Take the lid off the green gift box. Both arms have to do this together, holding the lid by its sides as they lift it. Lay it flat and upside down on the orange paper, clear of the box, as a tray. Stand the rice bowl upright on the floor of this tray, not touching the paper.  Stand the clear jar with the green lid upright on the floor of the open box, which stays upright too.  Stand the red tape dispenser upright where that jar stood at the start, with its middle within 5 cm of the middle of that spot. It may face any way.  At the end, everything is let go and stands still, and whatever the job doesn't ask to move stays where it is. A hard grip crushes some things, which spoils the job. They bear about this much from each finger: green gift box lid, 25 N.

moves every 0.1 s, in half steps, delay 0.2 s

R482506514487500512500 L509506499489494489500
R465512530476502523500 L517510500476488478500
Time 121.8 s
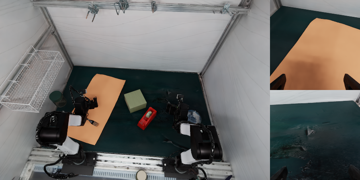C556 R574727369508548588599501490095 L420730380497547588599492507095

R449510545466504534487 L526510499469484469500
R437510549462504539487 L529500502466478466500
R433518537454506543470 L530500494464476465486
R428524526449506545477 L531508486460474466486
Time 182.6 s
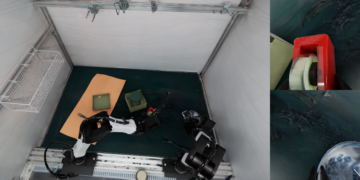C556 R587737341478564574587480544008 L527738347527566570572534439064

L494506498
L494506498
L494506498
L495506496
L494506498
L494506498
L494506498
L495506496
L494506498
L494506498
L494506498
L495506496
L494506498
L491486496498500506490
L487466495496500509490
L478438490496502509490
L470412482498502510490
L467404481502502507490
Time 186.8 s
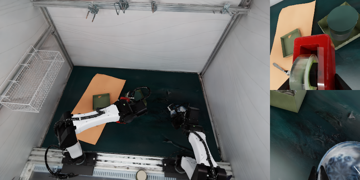C556 R558720343467571563580486558008 L482701348479574564593534491064

R446412552521498495493 L411434543522466504490
R463416552523498496493 L423434535524474505490
R463422552522500498493 L424438531523476507490
R455426551520498497493 L422444531523478507490
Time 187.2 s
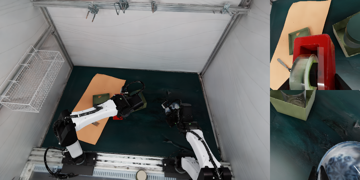C556 R549715344464570561577485562008 L474700353471574561594533504064

R435420553520494497493 L411448537523476507490
R451422552522496500493 L420448530523480507490
R452420554523498500493 L420452525521482508490
R448424553523498502493 L421450523523484507490
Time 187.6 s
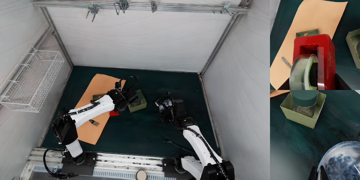C556 R540711346461571558572485567008 L465701360464574557593533516064

R428420554523494502493 L412452529523482507490
R444424552523496502493 L424448520523488507490
R443422553525496503493 L424446520522490508490
R439424554524496505493 L425448519522492508490
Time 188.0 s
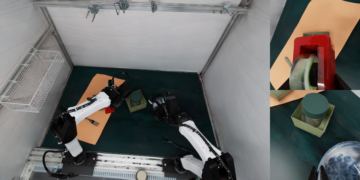C556 R529707348457571555568485572008 L454704365458573553590533527064

R420422553522492504493 L416452524523488507490
R439426550523496507493 L429448518521490508490
R438428551523496507493 L429450518521492508490
R433430552523494507493 L431452519521494508490
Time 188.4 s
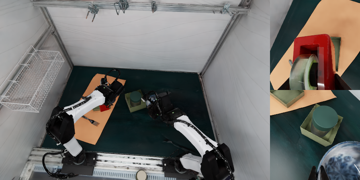C556 R519705350454572552563485576008 L444706369454573550588533534064

R412428557523490507493 L419458521521492508490
R432430551522494508493 L435452514519494507490
R432432549524494509494 L439454515519496505490
R427434552524494509494 L441454516520498503490
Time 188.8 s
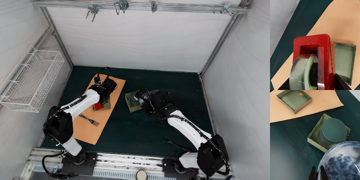C556 R509703352451572549558486580008 L433709373449572548585534539064

R407434555524490509494 L430460521520496503490
R425436551524494511494 L442454517519496505490
R426440549524494511494 L444452517521498506490
R423440552524494511494 L443454521521500506490
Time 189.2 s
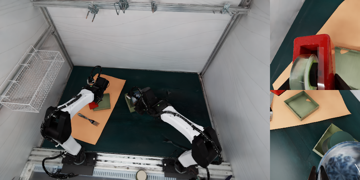C556 R498703353448573545552486584008 L421712375447572545583534543064

R402438557525492514494 L433462524522498504490
R423440552523494513494 L445452520521498506490
R423446550523494513494 L445450522523498507490
R417446554525494514494 L446454524523500507490
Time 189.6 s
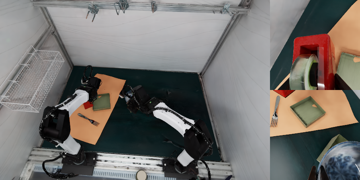C556 R488704355446573541547486587008 L411716377446573543582534546064

R398450556524492515494 L436462529523500507490
R418450548522494515494 L447456523522500508490
R420454549522494515494 L447456527522500508490
R416452552524494515494 L448462531521502508490
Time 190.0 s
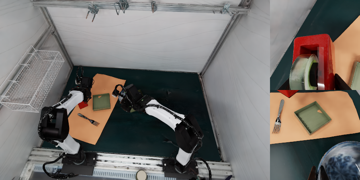C556 R477706357444573538543486589008 L401718378445572542581534548064

R398456556523492517494 L435470535521502508490
R417456545524494515494 L448468530520502510490
R417462545522494515494 L450472526518502509490
R413462549523494517494 L451470528518506509490
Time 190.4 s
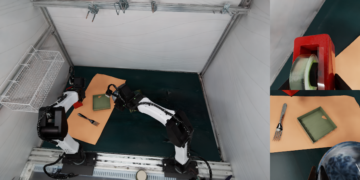C556 R466710359442574535538486591008 L390721379444572541580534550064

R398462556523494517494 L440472535520504510490
R421462545522496517494 L451464533520504510490
R422468543522496517494 L458462531519504512490
R419472544522496517494 L466458534521506512490
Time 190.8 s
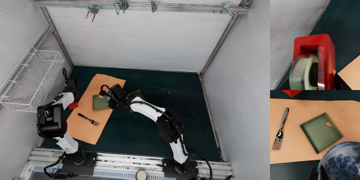C556 R457714362441573534535486592008 L382726379445573539580534550064

R403476553522494517494 L459460536522506510490
R421470545522496517494 L466456532522504510490
R427476541520496516494 L470454529521504512490
R434474539520498516494 L479450533523506513490
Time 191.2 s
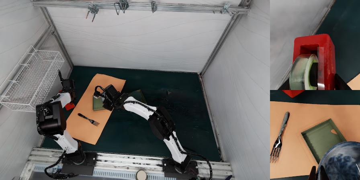C556 R447719364439573532533486593008 L375729380445574539581534548064

R427470545522500517494 L480450535524506511490
R433472541520500516494 L478450535524504511490
R448464536520500516494 L484446532523504513490
R459464536520502516494 L488444532521504512490
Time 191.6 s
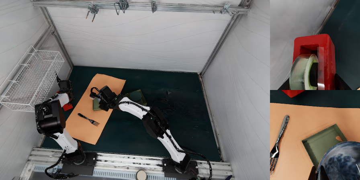C556 R440724365438572531531485594008 L372731380446574539581534547064

R465462536518504515494 L491442531521504512490
R462460539520504516494 L489444530521504512490
R460458538520504516494 L489444530523504513490
R461460536520504516494 L488444532523504513490
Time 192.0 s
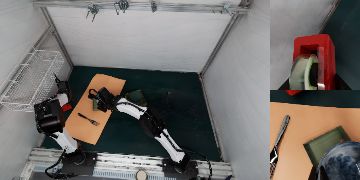C556 R438728366439573531530486594008 L371732380446575539582534546064

R461458536520504516494 L489444530523504513490
R462458537520504516494 L491444531521504512490
R464456538522504517494 L491442531521502512490
R469450537522504517494 L492442531521502512490
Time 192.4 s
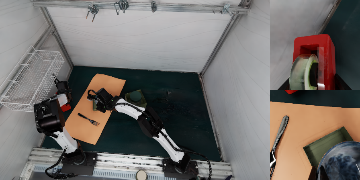C556 R436730366439573531530486594008 L370732379447575540582534545064

R471446536522504517494 L494440532523502513490
R471442538521504519494 L494438532523502513490
R471442538521504519494 L494436532523502513490
R471442536521504519494 L496436533523502513490
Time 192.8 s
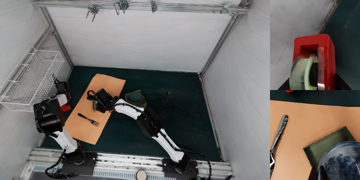C556 R436731366439573531531486594008 L369733379447575540582535545064

R472444534520502516494 L495438530523500513490
R479456526516502515494 L496442526520500510490
R485472518511500511494 L496448518518498509490
R495488509507500505494 L496458511512498507490
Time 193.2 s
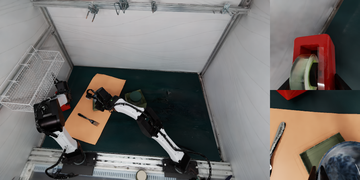C556 R433726369436568536533482593008 L369731382446572543582534546064

L497474507507498505490
L500494504
R503504499 L502504501
R503506499 L502504501
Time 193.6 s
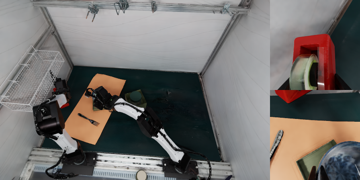C556 R432724370434565538534480592008 L368725383443567547580534549064

R503504499 L500504500
R503504499 L500504500
R503504499 L500504500
R503504499 L500504500
